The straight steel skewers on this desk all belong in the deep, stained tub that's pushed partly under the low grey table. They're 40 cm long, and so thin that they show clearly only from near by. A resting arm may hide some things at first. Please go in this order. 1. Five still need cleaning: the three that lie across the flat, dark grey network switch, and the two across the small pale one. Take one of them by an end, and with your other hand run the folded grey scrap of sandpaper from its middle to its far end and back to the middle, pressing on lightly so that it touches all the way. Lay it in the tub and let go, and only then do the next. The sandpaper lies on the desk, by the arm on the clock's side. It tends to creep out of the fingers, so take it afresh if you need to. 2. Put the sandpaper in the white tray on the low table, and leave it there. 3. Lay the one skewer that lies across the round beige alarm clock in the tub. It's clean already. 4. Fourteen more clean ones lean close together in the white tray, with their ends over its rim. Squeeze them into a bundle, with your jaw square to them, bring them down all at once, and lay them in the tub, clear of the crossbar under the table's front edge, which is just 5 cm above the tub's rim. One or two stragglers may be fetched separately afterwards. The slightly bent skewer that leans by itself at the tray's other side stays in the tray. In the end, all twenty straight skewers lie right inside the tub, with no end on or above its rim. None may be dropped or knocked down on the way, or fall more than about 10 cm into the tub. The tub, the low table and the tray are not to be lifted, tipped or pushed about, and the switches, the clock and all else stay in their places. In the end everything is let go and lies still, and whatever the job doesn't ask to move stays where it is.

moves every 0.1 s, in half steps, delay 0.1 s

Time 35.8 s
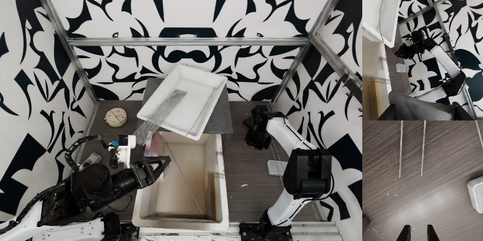C553 R588701366510599510587496451020 L489623308580518557538411475061

R497508561513514501500
R497510554511514502500
R500506544509512501500
R499502541509510501500
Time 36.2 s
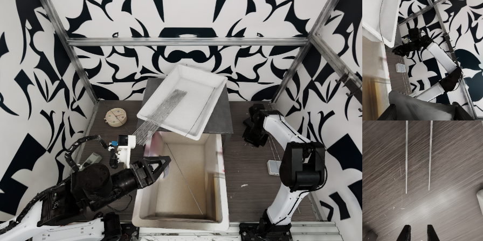C553 R588704372510599510585497447020 L489623308580518557538411475061

R498498538510508499500
R498498536510508499500
R499500534510508499500
R499500534510508499500
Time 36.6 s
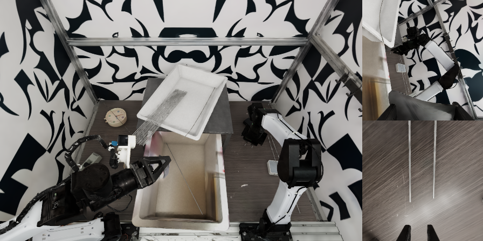C553 R588706375510599510583497445020 L489623308580518557538411475061

R498496531510506499500
R498492527510506499500
R498490524510504499500
R497488521510504499500
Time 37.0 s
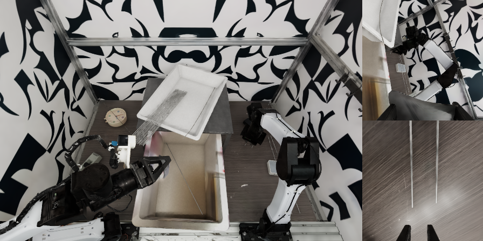C553 R588707376510599510582497443020 L489623308580518557538411475061

R497488521509504501500
R498488520507504500500
R499490518507502500500
R500496512
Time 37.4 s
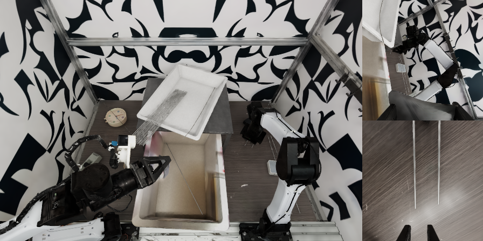C553 R588705378511599513582499442020 L489623308580518557538411475061

hold
hold
hold
hold
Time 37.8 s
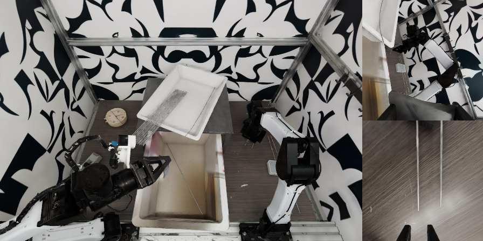C553 R588705379511598514582499442020 L489623308580518557538411475061

R507522511
R513538521
R516546528
R514540527
R515526525
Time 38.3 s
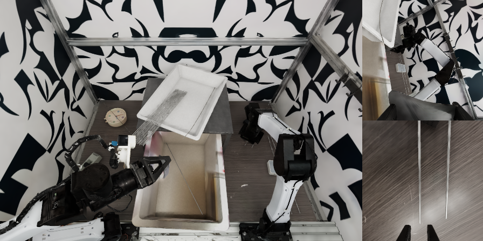C553 R588713381511599511582498442020 L489623308580518557538411475061

R515518522504498500500
R512514519
R511516513
R508514509
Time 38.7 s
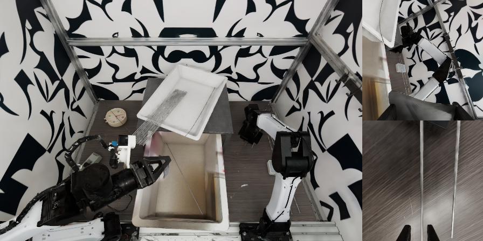C553 R589717383511599512582498442020 L489623308580518557538411475061

R509514505
R508516502
R509520501
R508518493
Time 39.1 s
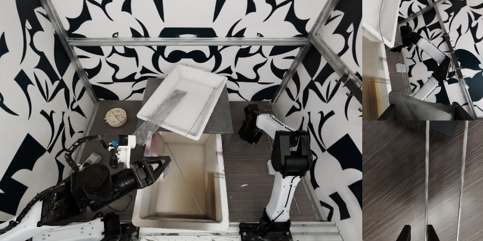C553 R589717385511598515582500442020 L489623308580518557538411475061

R508516491
R509512489
R510512487
R508512486
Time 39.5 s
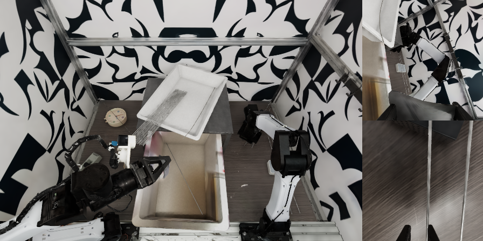C553 R589718386511598515582500442020 L489623308580518557538411475061

R508512486
R507510488
R504506493
R500502496
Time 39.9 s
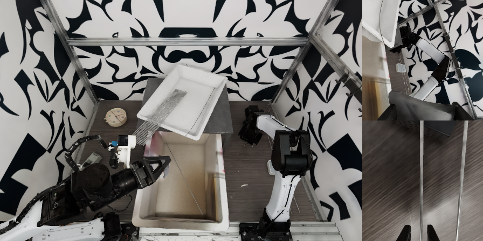C553 R591719384511598514582499443020 L489623308580518557538411475061

hold
hold
hold
hold
R497500501502500501480
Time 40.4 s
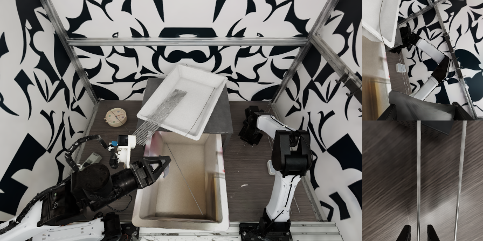C553 R591720384511598513582498443020 L489623308580518557538411475061

R497500501502500501480
R497498501502500501493
R497496501
R498496499
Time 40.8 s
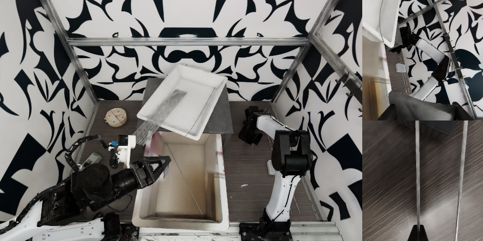C553 R591720384511598514582499443002 L489623308580518557538411475061

hold
R496460486504500498499
R493426473507500495499
R492390458511496493499
R495360458517494491499
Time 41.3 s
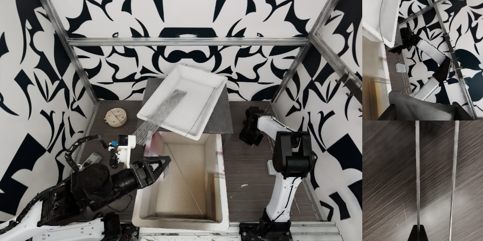C553 R590715380511598514582499443002 L489623308580518557538411475061

R493348452521488491499
R493354440519484490499
R494368423515478490499
R494374415513474489499
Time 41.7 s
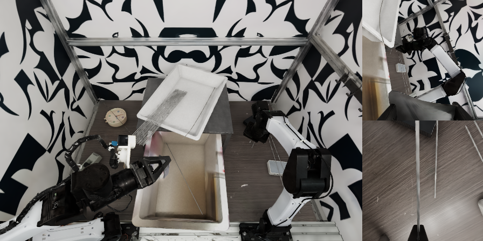C553 R588692373511595528586505449002 L489623308580518557538411475061

R494384404514470487499
R493388396516468488499
R487402386517466487499
R482412381519464488499
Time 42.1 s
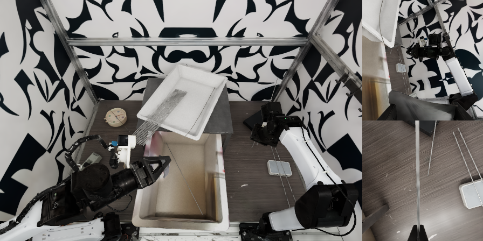C553 R586673358509591539593507463002 L489623308580518557538411475061

R473434392515464490499
R466452406512466491499
R462464422508468493499
R473480447504478493499
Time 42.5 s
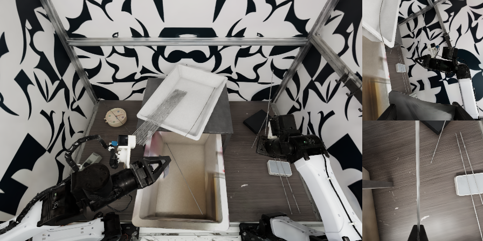C553 R580664342503587549598507482002 L489623308580518557538411475061

R470480452505478496499
R462482450506476497499
R449478440509472496499
R466480455509482496499
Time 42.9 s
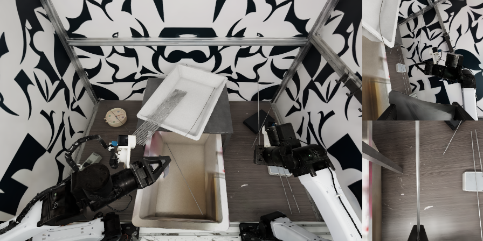C553 R572661333495586550600506498002 L489623308580518557538411475061

R467482458508486498499
R460488461505486499499
R445486452505480499499
R464486467507490500499
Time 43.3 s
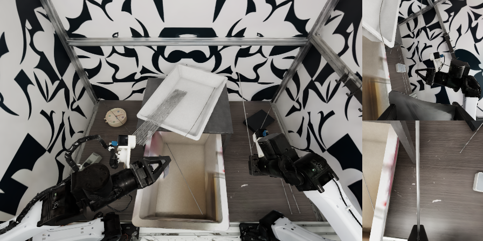C553 R563660324487586550599506515002 L489623308580518557538411475061

R467486469508494502499
R462484471510492503499
R444482461509484505499
R461482475509492505499
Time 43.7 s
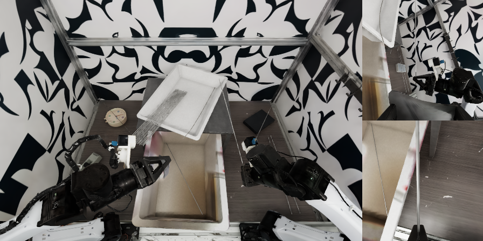C553 R555660318481586548596506526002 L489623308580518557538411475061

R465482473509494505499
R463478464509492508499
R451476449510484510499
R465476468508492509499
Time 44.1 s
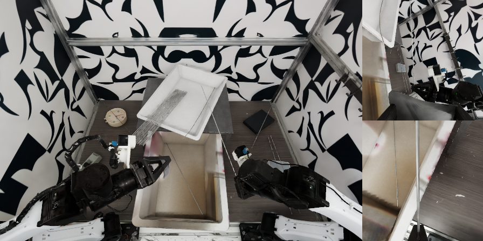C553 R547660307472585544591508542002 L489623308580518557538411475061

R472474468510494510499
R472472461509492512499
R464470447510486515499
R473470463508494514499
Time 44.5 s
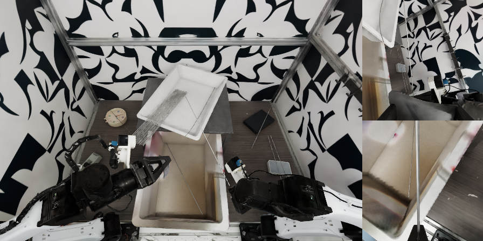C553 R541660297464584540584510553002 L489623308580518557538411475061

R482470476508498514499
R486470480508500514499
R489470480508498514499
R489470482508498514499
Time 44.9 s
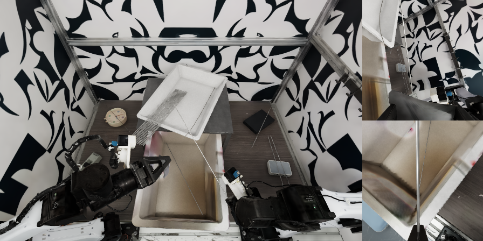C553 R539659290459583538579512560002 L489623308580518557538411475061

R490470490508500514499
R491472495506502513499
R490472497506504513499
R490472497507502511499
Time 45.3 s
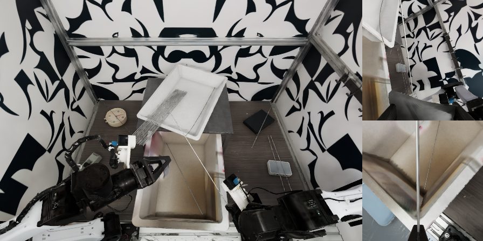C553 R538659287456582536577514563002 L489623308580518557538411475061

R490472497507502511499
R489472498507502511499
R491472504507504511499
R492472509506506510499
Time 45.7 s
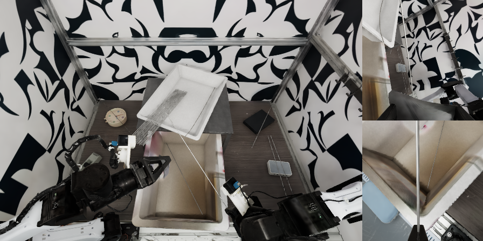C553 R537659284454582535575514565002 L489623308580518557538411475061

R493474512506506510499
R495474513506506510499
R495474513507506508499
R495474513507506508499
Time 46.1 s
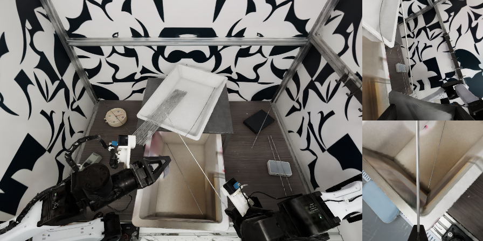C553 R537658284454581535575515565002 L489623308580518557538411475061

R496478511507506508499
R498488508504504505499
R500496504
hold
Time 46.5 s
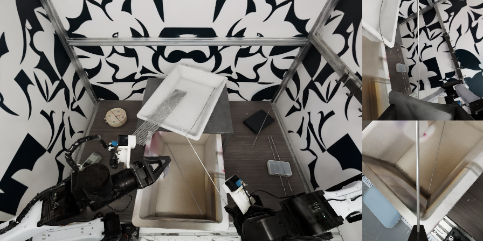C553 R536656286452579539576516563002 L489623308580518557538411475061

hold
hold
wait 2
L525514501
L553526501502500501500
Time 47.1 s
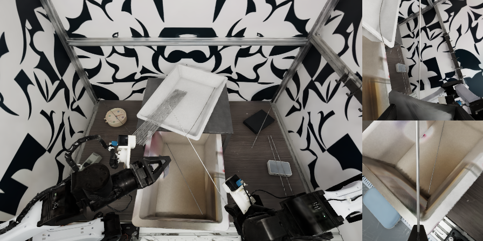C553 R536655286452579539576516563002 L490623308581518557538411475061

L559528502
L568526507503498499500
L566514510506496494500
L553502508505496491500
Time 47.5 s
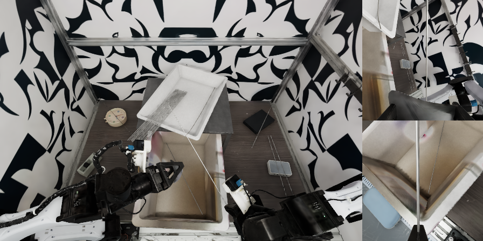C553 R536655286452579539576516563002 L500631308580523555543413474061

L560504507505496491500
L566506506506496490500
L557506505504496489500
L551502511503496490500
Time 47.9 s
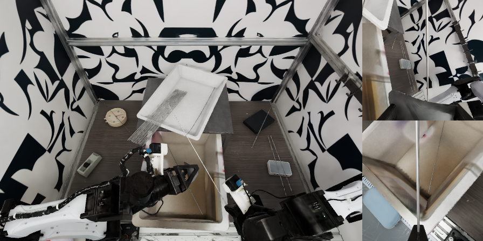C553 R536655286452579539576516563002 L512637308580524555545415473061

L545494519504496489500
L543490525504498489500
L541490529503498490500
L522482529503500490500
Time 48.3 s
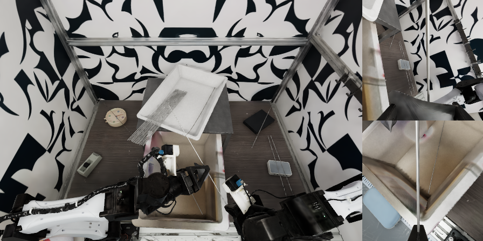C553 R537656286452579539577515562002 L518639310579523556544414473061

R498500496 L504472528503502490500
R490496494 L485456542505500491500
R489498491499494502499 L472446556504500493500
R487498490499492502499 L460434569506498494500
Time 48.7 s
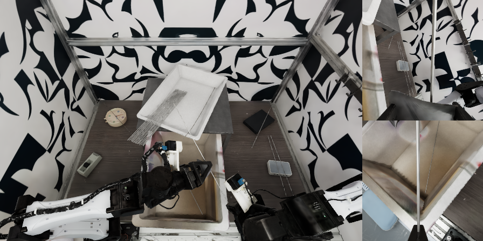C553 R538655288454578542579514560002 L518638315580522555542413473061

R489500487497490501499 L456430572505500496500
R487500486497490501499 L469448549
R491502488497490501499 L472452544505504499500
R494502490498492499499 L473456547504506500500
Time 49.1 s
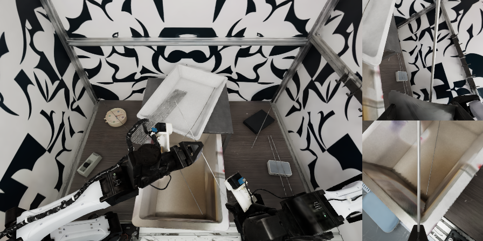C553 R537655287452577542579516560002 L512630325580520557541413474061

R497504489499492497499 L472456548
R500506493500492496499 L471452555
R501506494500494496499 L472456556503506502500
R503506495500494496499 L477460551504504500500
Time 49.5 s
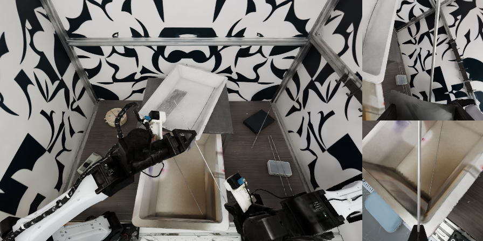C553 R536654287451577541578518560002 L506624334579520557541412475061

R503506495500494496499 L476458553504504500500
R503506495501494494499 L476458553504506500500
R504506498501496494499 L479462548504504500500
R504506498503496495499 L477462547506504501500
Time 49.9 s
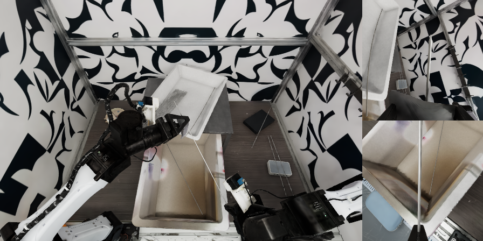C553 R536655286451578540577518561002 L502619342579520558540412475061

R503504499503496495499 L477464547503506502500
R503504502503498495499 L478462550506506501500
R503504502 L480464546506506501500
R503504502 L491478527503508502500
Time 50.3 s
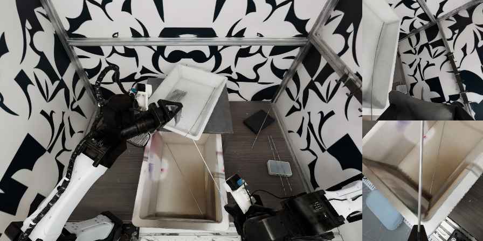C553 R536655286451578539577518562002 L496613350579520558540412475061

R503504502 L496484519503506502500
R503504502 L502490508504504500500
R505502503 L506494501507504500500
R505502503 L514500492507502500500
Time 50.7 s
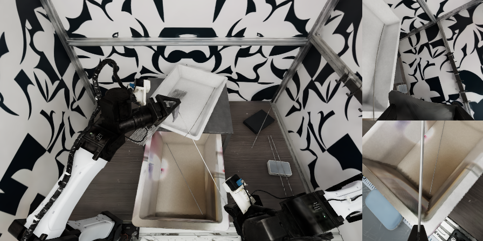C553 R536655286451578539577517562002 L496612352580521557540412476061

R503502502 L517508482507502500500
L527518465507502500500
R498498503 L538522450506504497500
R495494504 L549528436506506497500
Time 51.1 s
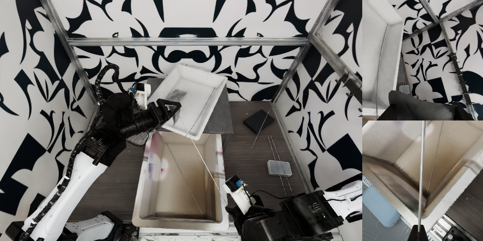C553 R537656285454580538577515563002 L497616347578522559543413475061

R493492505503502506498 L552532435505504496500
R493492505502502508498 L540524456503504495500
R493492505502502508498 L539524460
R493492505502504508498 L541530457
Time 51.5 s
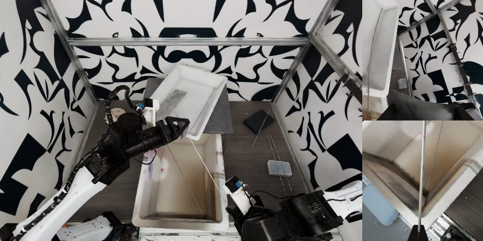C553 R538656285454580538576514564002 L503620338579520558542413473061

R493492505500504507498 L542532455
R493492505500504507498 L545538450
R493492505500504507498 L544538452
R493492505500504507498 L542536455
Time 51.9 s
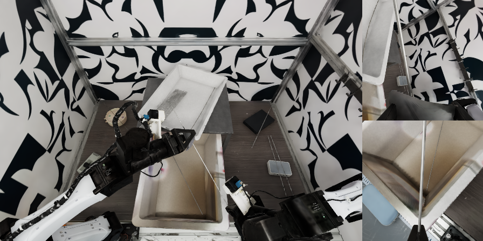C553 R537656285454580538576514564002 L509625329580519557542414472061

R494494503499504506498 L541538457
R494496503499504506498 L538536462
R494496503499504506498 L538540459
R495498501 L535538465
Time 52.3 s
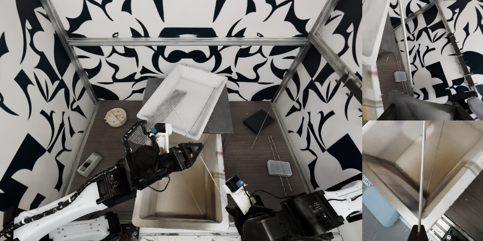C553 R537656286453579538576514564002 L514630320580518557541414470061

R495498501 L529532473
L527530477
L525530480
L524532482
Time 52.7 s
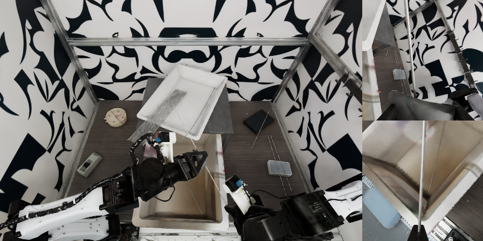C553 R536655286451578539576516564002 L516632317579517559540413471061

L522528485495502501500
L522530485495504501500
L523530484495504504500
L524532482495506504500
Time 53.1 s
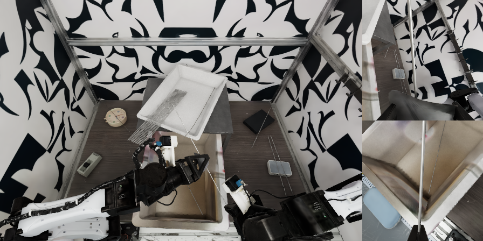C553 R536655286451578539576516563002 L517633315579517559540413472061

L524532482495506504500
L521528487496506502500
L519526490496506502500
L518524492498506503500
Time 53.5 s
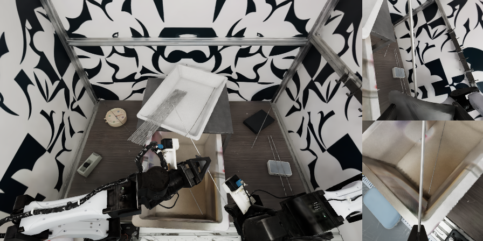C553 R536655286451578539576516563002 L518634314579517560540413472061

L517524491497506505500
L517524491497506505500
L516524493497506505500
L513522494498506503500
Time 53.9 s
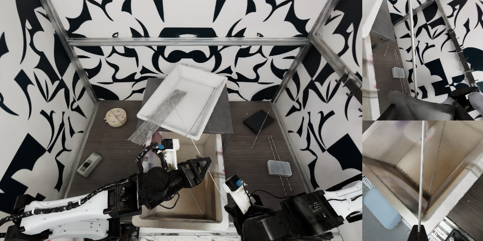C553 R536655286452578539576516563002 L519634313579517559540413472061

L510518494498506503500
L508514493498504503500
L506510494
L503508495
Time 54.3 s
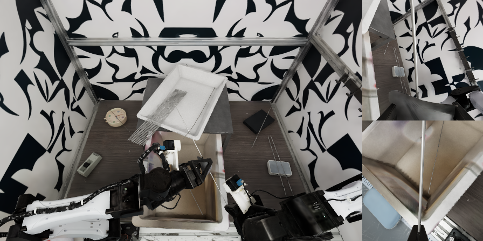C553 R537656286452579539577516562002 L519635313579517559540413472061

L502506497
L501506498
L501506498
L501506498
L501506498
L501504498
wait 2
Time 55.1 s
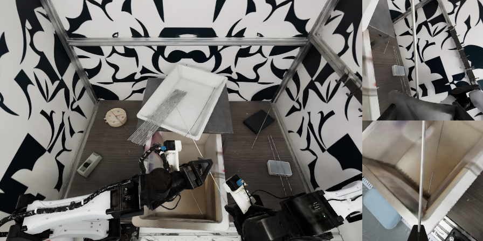C553 R537656286452579539577516562002 L520636313580518558540413472061

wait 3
L474490497
L450480494498500499500
L430472494
L414462496
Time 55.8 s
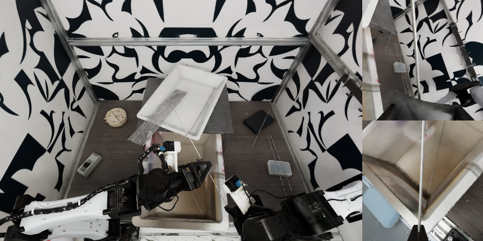C553 R535655285451578538574515565002 L517636310582520554540413472061

R508500502497508501499 L407454501500492496500
R517504507497510498499 L403446508500488493500
R523508511496514495499 L400434509502486489500
R525508512496514495499 L396420507502486485500
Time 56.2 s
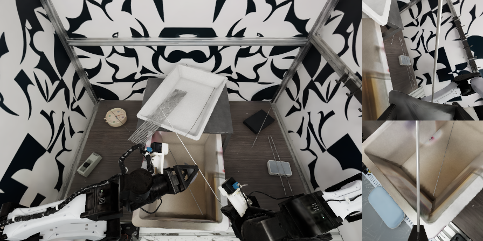C553 R533655284448577537572517568002 L506636308582526551544414473061

R523508511497512494499 L395412506503488483500
R520508509499510495499 L395412506505488484500
R521518480490506490499 L420428507506488485500
R524530451480504483499 L446444506505490487500
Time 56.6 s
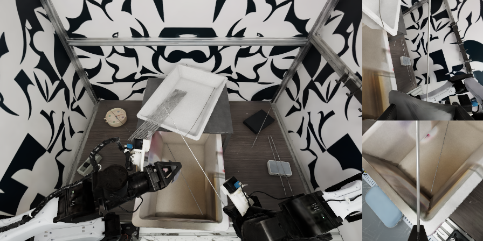C553 R536656285452579538576516564002 L493628307582523552541412475061

R524536435474502480499 L466456510507490488500
R523546425470502476499 L471456513507488488500
R525550425467504474499 L473450514508486486500
R525542433469504477499 L473448514509486484500
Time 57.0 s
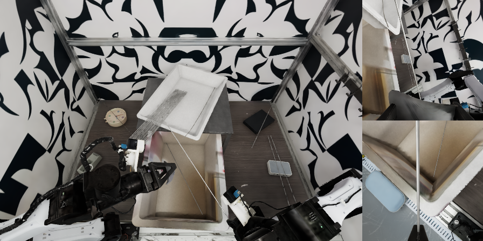C553 R538661274460588526577517562002 L493629306582525551542413475061

R521544448471504474499 L473448514509486484500
R520548458470504471499 L479460513507488488500
R512554484472504465499 L486470508506494490500
R503558502472502461499 L494482506504496493500
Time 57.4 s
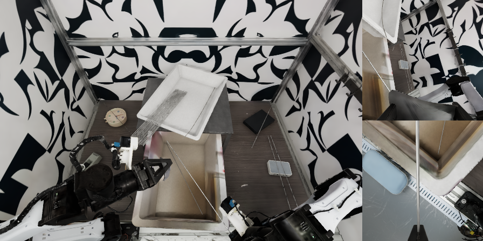C553 R540667268471595514581516556002 L489624308581520556539411475061

R487556527474500462499 L499490502
R474554536474494464499 L502496501
R467548545476492470499
R462540550478490478499
